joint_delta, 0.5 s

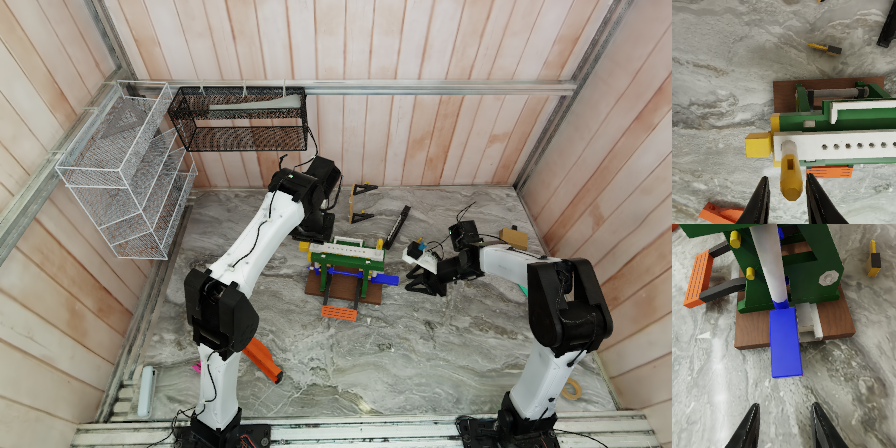R joints 7 107 63 -28 -45 -58, 355 -140 51, 11 74 -67, 96 -26 -13, 37. L joints -29 116 122 -81 -6 -16, 393 112 200, 28 -3 -96, -20 -98 -2, 26. Camera -123 71 887, 63 -2 -78, -2 -100 0

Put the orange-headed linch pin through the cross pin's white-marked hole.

R423555742127851429501 L499500502497504498501
